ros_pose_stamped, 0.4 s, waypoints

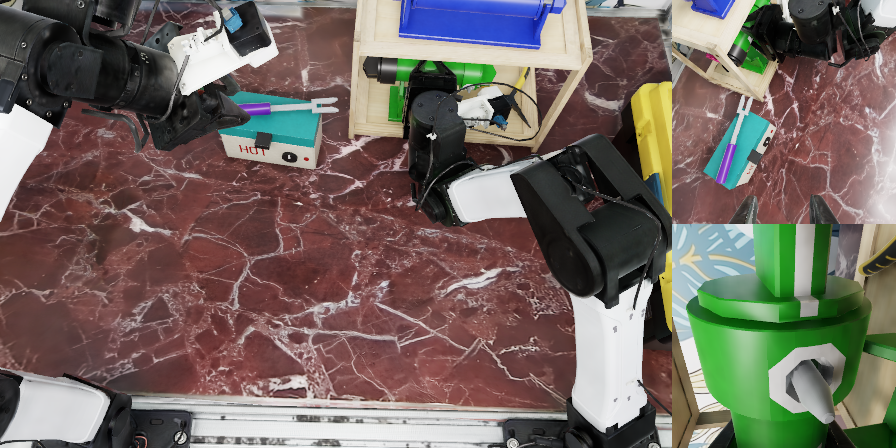R 522 -111 112, 99 -5 -14, -14 0 -99, 40. L 304 129 323, 34 -56 -75, -93 -34 -16, 32. Camera -49 19 822, 41 0 -91, 2 -100 1
right_pose: {position: {x: 0.5219, y: -0.1110, z: 0.1124}, orientation: {x: -0.522, y: 0.545, z: -0.476, w: 0.452}}
right_gripper: {position: 0.0399}
left_pose: {position: {x: 0.3042, y: 0.1293, z: 0.3226}, orientation: {x: 0.753, y: -0.557, z: 0.324, w: 0.135}}
left_gripper: {position: 0.0319}

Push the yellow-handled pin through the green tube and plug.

right_pose: {position: {x: 0.5200, y: -0.1130, z: 0.1004}, orientation: {x: -0.519, y: 0.545, z: -0.475, w: 0.456}}
right_gripper: {position: 0.0000}
left_pose: {position: {x: 0.3040, y: 0.1293, z: 0.3226}, orientation: {x: 0.753, y: -0.557, z: 0.325, w: 0.134}}
left_gripper: {position: 0.0324}
